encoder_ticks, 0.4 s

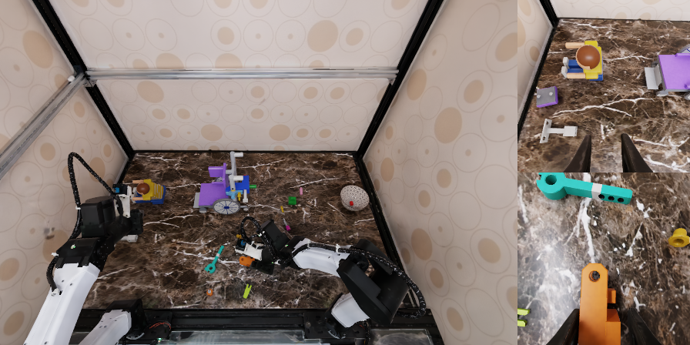R joints 45 87 36 -10 -15 -29, 196 -49 25, 14 52 -84, 97 -23 2, 45. L joints 3 50 46 -38 0 0, 276 324 210, 75 4 -66, 6 -100 0, 28. Camera -109 -58 888, 64 -1 -77, 0 -100 1
2557,3038,2453,1936,1873,1723,45,2081,2611,2569,1618,2050,2053,28

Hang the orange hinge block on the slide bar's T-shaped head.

2558,3038,2436,1947,1871,1736,46,2081,2611,2569,1618,2050,2053,27
